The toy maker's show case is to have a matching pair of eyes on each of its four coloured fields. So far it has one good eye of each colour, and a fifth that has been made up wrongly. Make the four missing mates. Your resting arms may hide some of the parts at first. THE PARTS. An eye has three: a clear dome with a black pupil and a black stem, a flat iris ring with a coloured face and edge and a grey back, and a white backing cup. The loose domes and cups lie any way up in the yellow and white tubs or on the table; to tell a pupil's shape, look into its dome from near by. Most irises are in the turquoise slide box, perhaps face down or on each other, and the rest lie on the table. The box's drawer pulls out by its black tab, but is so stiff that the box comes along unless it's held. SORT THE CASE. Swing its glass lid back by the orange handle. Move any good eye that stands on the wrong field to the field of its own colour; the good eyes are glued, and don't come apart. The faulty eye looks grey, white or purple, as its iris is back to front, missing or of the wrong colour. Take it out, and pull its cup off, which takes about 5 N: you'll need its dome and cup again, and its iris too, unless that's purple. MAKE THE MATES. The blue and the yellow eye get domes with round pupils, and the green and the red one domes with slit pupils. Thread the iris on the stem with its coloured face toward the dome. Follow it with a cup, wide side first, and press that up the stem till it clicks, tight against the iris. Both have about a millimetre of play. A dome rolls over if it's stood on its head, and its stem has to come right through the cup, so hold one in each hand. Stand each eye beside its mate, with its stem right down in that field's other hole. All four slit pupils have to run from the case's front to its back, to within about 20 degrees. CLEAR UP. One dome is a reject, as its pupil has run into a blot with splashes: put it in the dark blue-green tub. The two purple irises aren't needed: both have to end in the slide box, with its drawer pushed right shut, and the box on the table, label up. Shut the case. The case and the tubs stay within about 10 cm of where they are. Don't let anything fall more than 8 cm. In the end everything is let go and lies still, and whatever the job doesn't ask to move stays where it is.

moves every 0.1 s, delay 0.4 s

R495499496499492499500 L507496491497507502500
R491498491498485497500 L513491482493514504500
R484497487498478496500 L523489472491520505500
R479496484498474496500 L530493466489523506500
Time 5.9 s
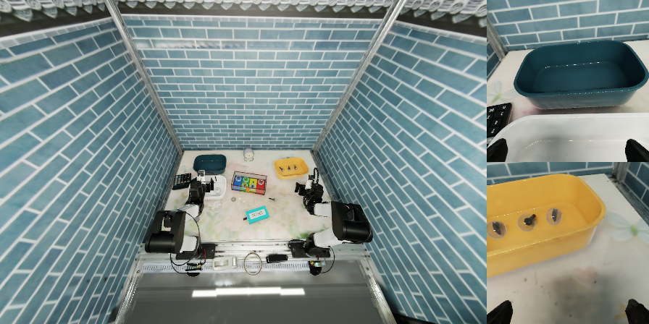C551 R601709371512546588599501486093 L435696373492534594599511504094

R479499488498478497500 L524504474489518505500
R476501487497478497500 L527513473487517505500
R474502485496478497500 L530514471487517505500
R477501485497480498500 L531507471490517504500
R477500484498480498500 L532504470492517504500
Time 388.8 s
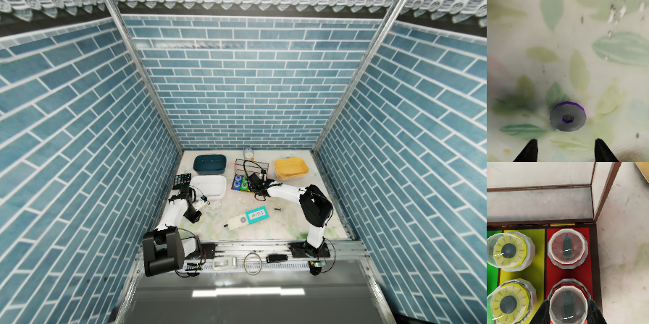C551 R527712367510581558598501480030 L427718316499600501583501444046

R500499499499499499515 L501519497499504500500
R500499500499500499511 L501514497
R501497502 L501509497
R501496503 L501506496
R500494504 L501505495
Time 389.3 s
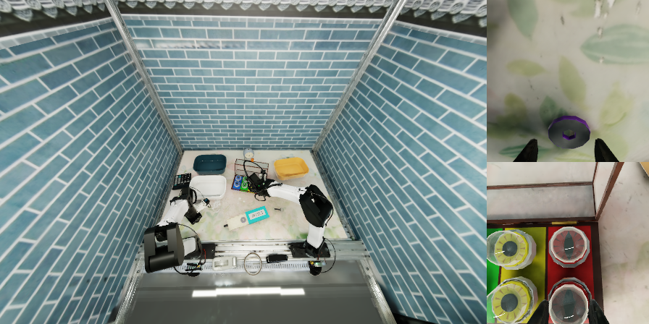C551 R527712366509582557598502481038 L427722317499600502574502432046

R499490503 L501505494
R499487501 L501505493
R500485499 L501504493
R501483497 L501503494
R500473493 L501503494
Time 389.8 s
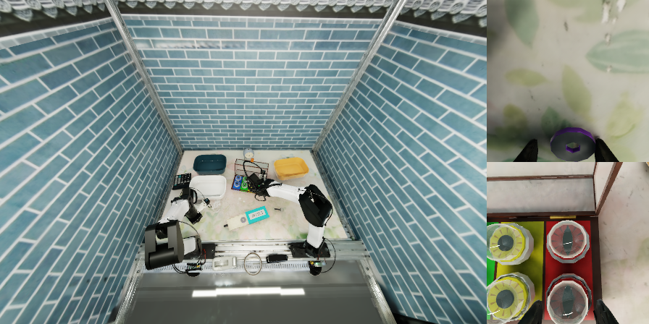C551 R527713365510583555598500482043 L427724318499600503573503432046

R499463490503501501500 L501503494
R495454501506501501500 L501503494
R493449514509502501500 L501503494
R494454520510503501500 L501503494
R495462525508502499500 L501503494
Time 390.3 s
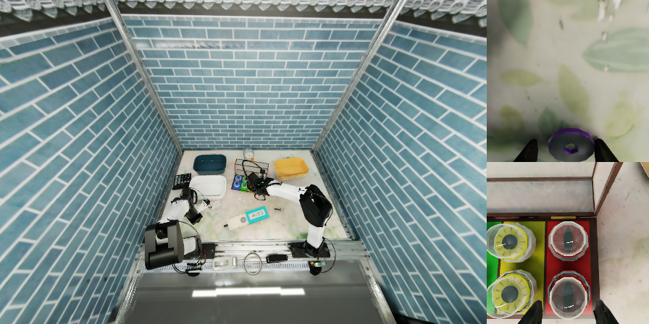C551 R526710365511584554598498482043 L427724317499600503572502431046

R497472528506502497500 L501503494
R496479528505501496500 L501503494
R497483532504501495500 L501503494
R497484533504501494500 L501503494
R496484532504501495500 L501503494
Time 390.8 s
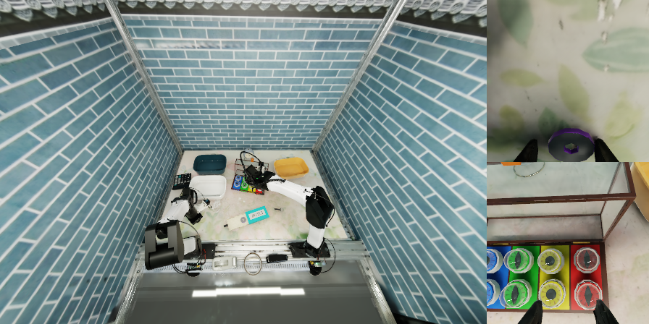C551 R521693370508579561598504482043 L427724317499600503572502431046

R497485533504501495500 L501503494
R498487531504501495500 L501503494
R498489530504501496500 L501503494
R502494519502501496500 L501503494
R503498516502501496500 L501503494
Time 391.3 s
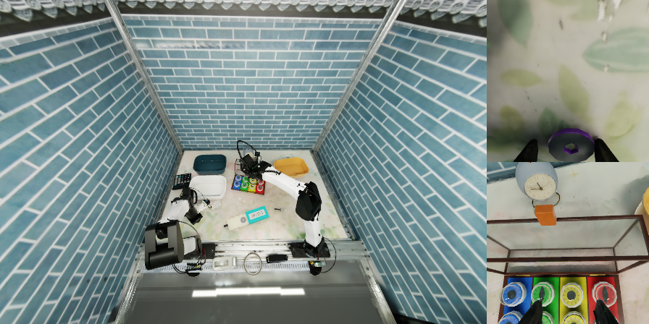C551 R516685384509575566598504482043 L427724317499600503572502431046

R502499515502501496500 L501503494
R501499517503501497500 L501503494
R501500516503501497500 L501503494
R503500513503501497500 L501503494
R502498513503501498500 L501503494
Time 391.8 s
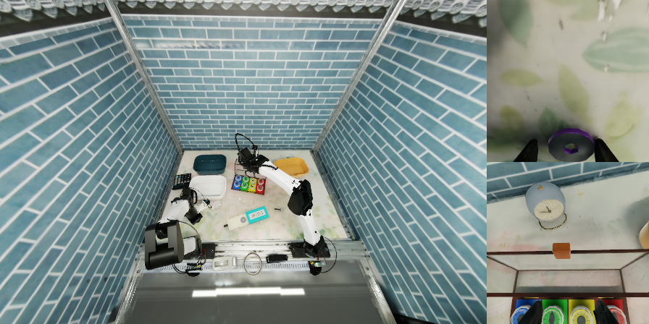C551 R513682393511572569598503482043 L427724317499600503572502431046

R502498512503501498500 L501503494
R501498513503501498500 L501503494
R502499512503501498500 L501503494
R503500509502501498500 L501503494
R504501506 L501503494
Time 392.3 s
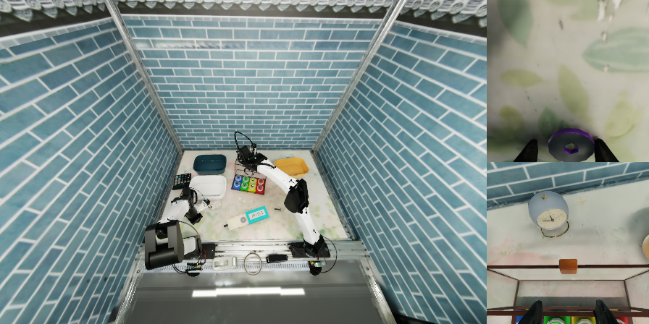C551 R512681398512570570598502482043 L427724317499600503572502431046

R503500504 L501503494
R503499504 L501503494
R503499504 L501503494
R503499504 L501503494
R503500503 L501503494
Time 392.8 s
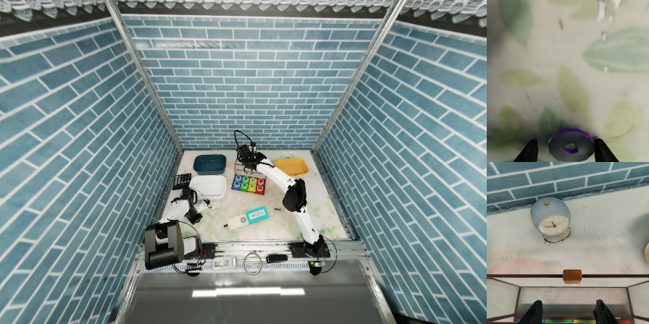C551 R512681400512569571598501483043 L427724317499600503572502431046

R502501503 L501503494
R501500502 L501503494
L501503494
L501503494
L501503494
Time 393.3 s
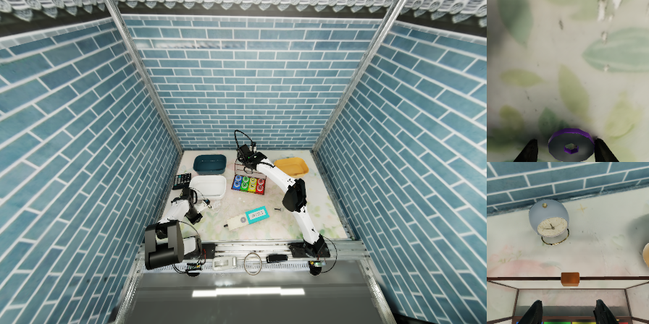C551 R513681401513569572598500482043 L427724317499600503572502431046

L501503494
L501503494
L501503494
L501503494499500500492
L501503494499500500492
L500503495499500500484
L498503495498500501484
L497503497499500501484
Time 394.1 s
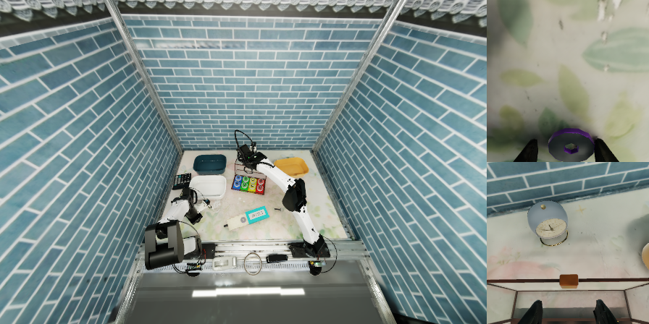C551 R513681401514568572598500481043 L427724317499600503572502431046

L497503497499500502492
L497503497499500502492
L497503497499500502492
L497503497
L498503497
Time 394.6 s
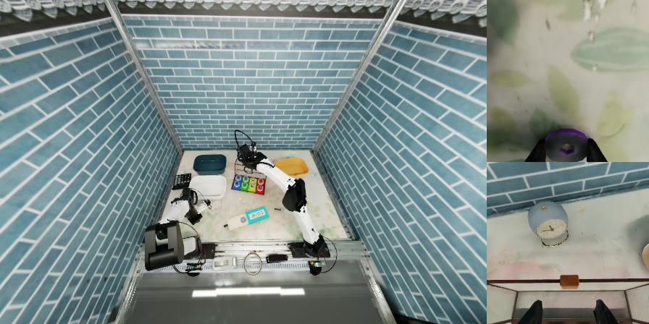C551 R513681401513568572598500481043 L428724316501600502572500431033

L498503497
L498503497
L498503497
L498503497
L498503497
R500506503 L497492498
R500511506 L497483499
R501513507 L497478501
R502520509 L497479503
R502523508 L498486502
R501524508 L498492499
R499519505 L498493500
R498516504 L498493501
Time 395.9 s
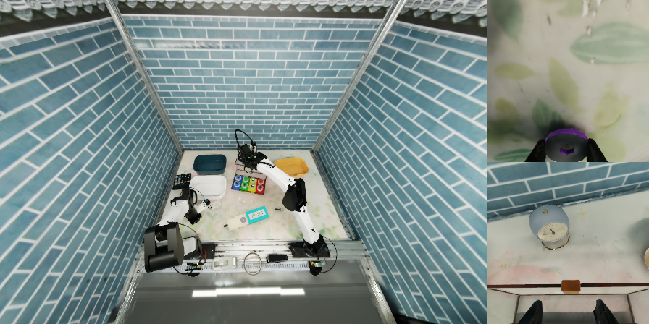C551 R513681403513567573598502481043 L428722316500600501572501430033

R498514503 L498493502
R499515504 L498494502
R500518504 L498495503
R500520504 L499497501
R499518502
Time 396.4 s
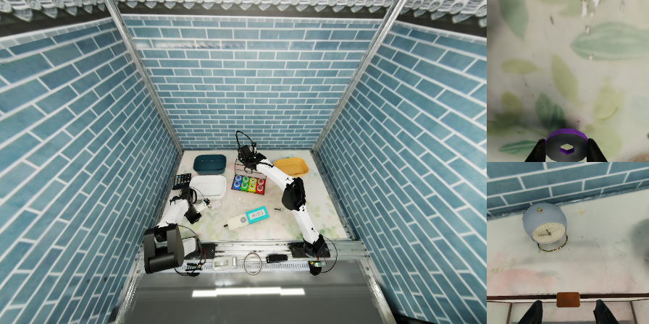C551 R514686406514567573598501480043 L428720316500600500572500430033

R498514501
R498511500
R498510499
R499509499
R499510499
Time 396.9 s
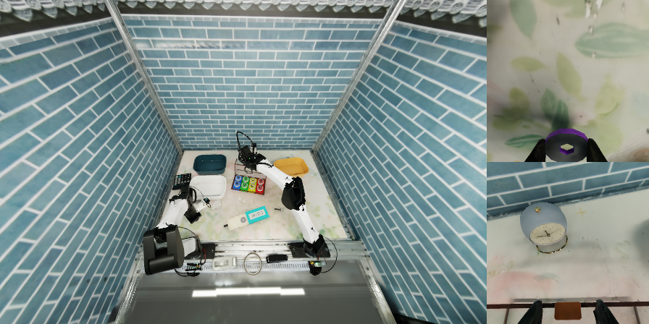C551 R514688407514567573598501480043 L427719316499600501572501430033

R499509499
R499507499
R500504500
hold
hold
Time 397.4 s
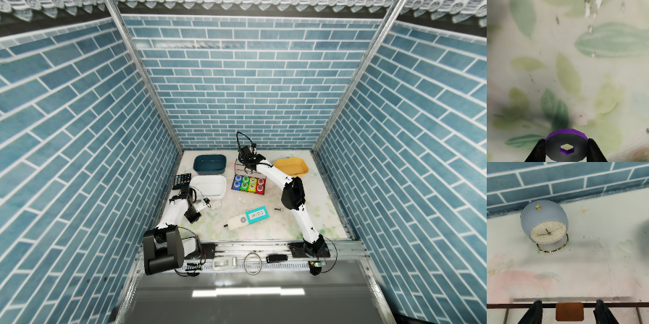C551 R514690407514567573598501481043 L427719316499600501572501430033

hold
R500499500500500500495
R500499500500500500495
R500499500500500500494
R500499500500500500494
R500499500500500500494
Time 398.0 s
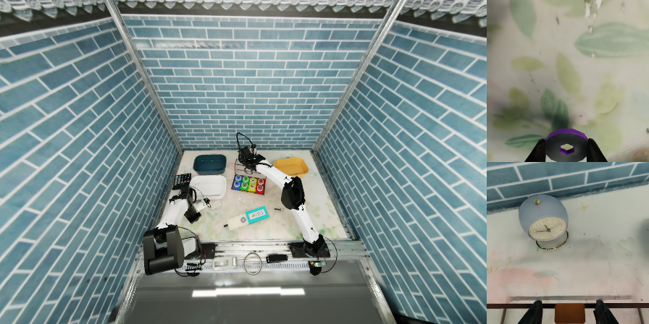C551 R514691407513568572598500481043 L427719316499600501572501430033

R500499500500500500494
R500499500500500500494
R500499500500500500494
R500499500500500500494
R500499500500500500494
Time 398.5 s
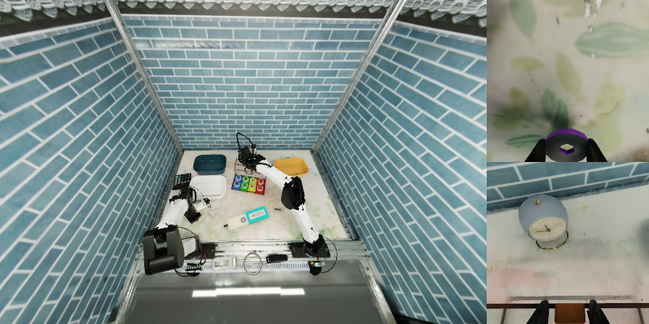C551 R514691407513568572598500481033 L427719316499600501572502430033

R500499500500500500494
R500499500500500500494
R499498500500500500494
R498499499500500500494
R498499499500500500495
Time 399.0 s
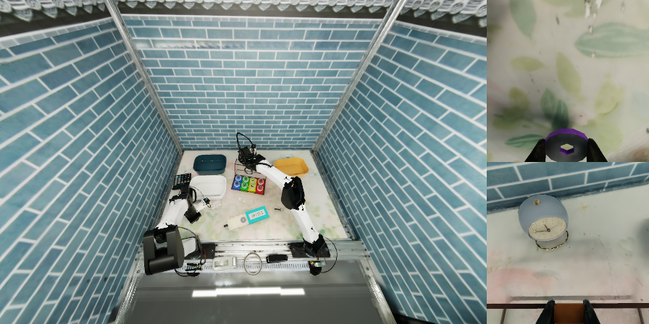C551 R514691407513568572598500481022 L427719316499600501572502430033

R499498500501500500507
hold
hold
hold
hold
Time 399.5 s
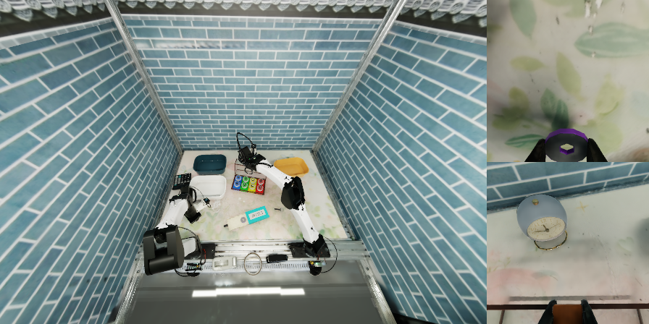C551 R514691407514569571598500481020 L427719316499600501572502430033

R497493487502500500500
R495488473504500500500
R496488473504501500500
R493487461503500500500
R491488453502500500500
R493490457
R491493452500500501500
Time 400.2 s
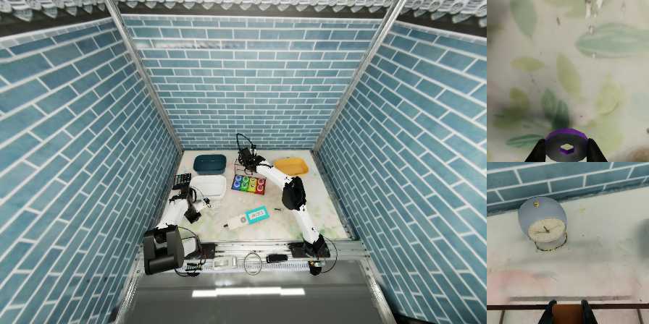C551 R514691406514566574598500481020 L427719317499600501572502430033

R491498451500500500500
R492499456
R492504453500499500500
R491509452501498500500
R492509457
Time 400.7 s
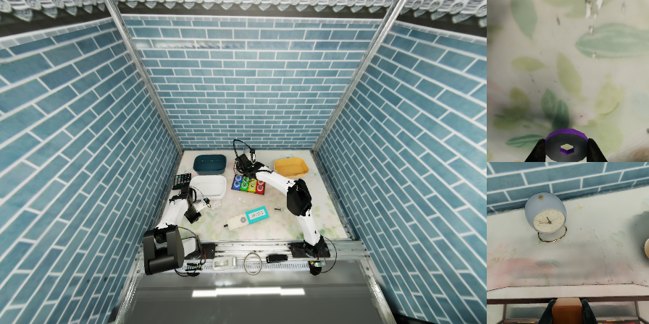C551 R512688395516561578598500480020 L427719317499600501572502430033

R492514457499498500500
R492518459501499501500
R494517464
R493523462500498500500
R493527464500499500500
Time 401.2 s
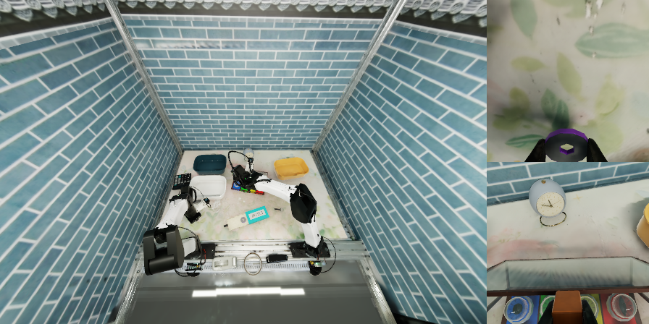C551 R509689381517557581598500479020 L427719317499600501572502430033

R495523469
R495527470499498500500
R495527475
R496526477499498501500
R496525480499498500500
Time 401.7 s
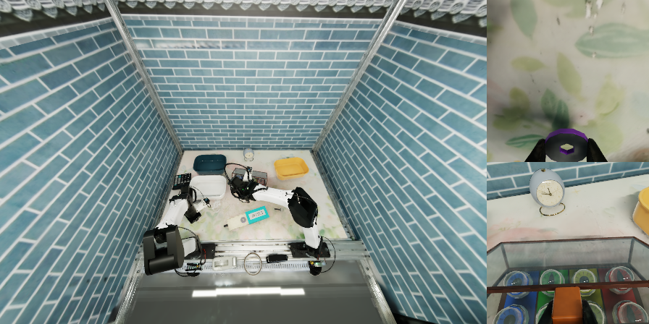C551 R507695370518552584598500479020 L427719317499600501572502430033

R497523483
R497523484
R497523485499499500500
R497522486
R498519488
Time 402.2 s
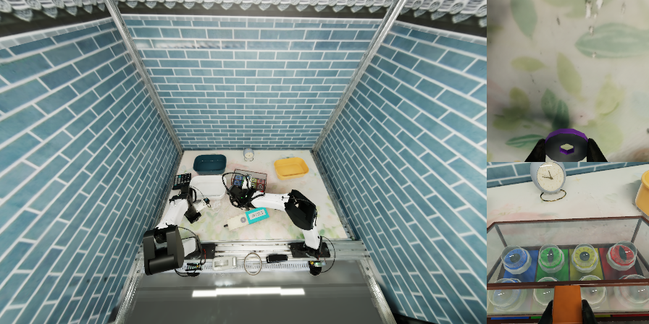C551 R506702364517550585598501480020 L427719317499600501572502430033

R498519489498498500500
R498520489
R498521489
R498521490498499500500
R498518491
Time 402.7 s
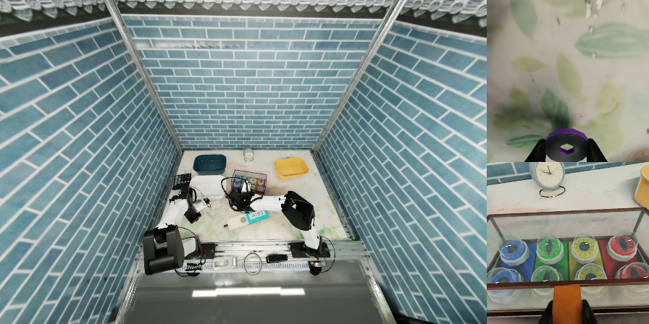C551 R506705362518548586598501479020 L427719317499600501572502430033

R499516492
R499514493497498501500
R499513493497498501500
R499513493497498500500
R499512494497498500500
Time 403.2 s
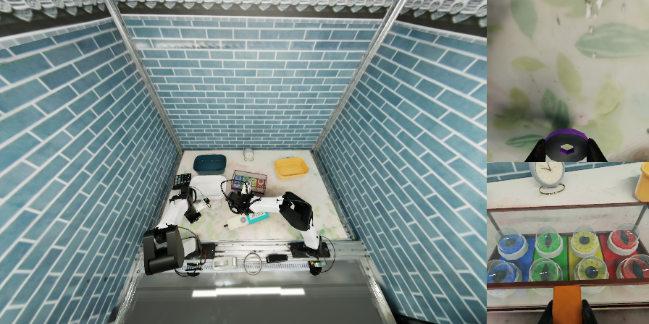C551 R505708361518547586598501479020 L427719317499600501572502430033

R499510494497498500500
R499508495497499500500
R500505497
hold
hold
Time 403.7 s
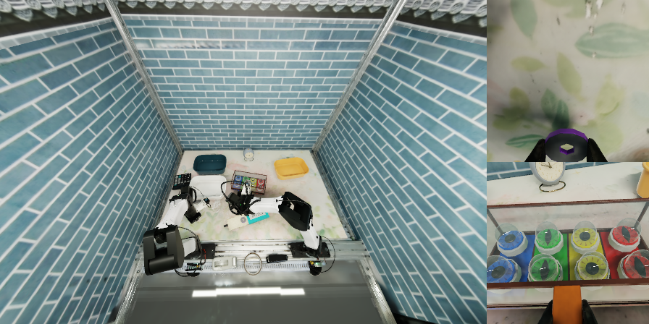C551 R505709360517547586598501480020 L427719317499600501572502430033

hold
R500500499500500500526
R500500499500500500526
R502498500500500499515
R505496503
R505495504502502498500
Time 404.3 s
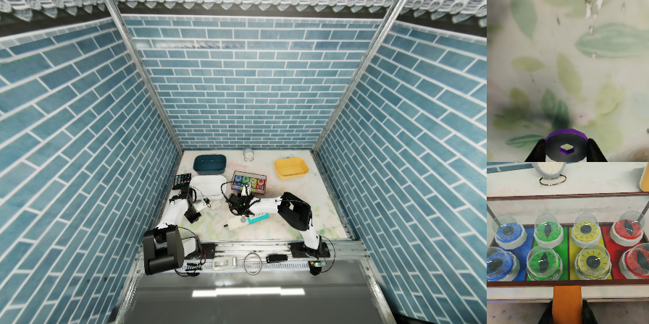C551 R505711359516549585598501481025 L427719317499600501572502430033

R504495503502502498500
R502487497
R500479491
R498471487
R494464483503501502500
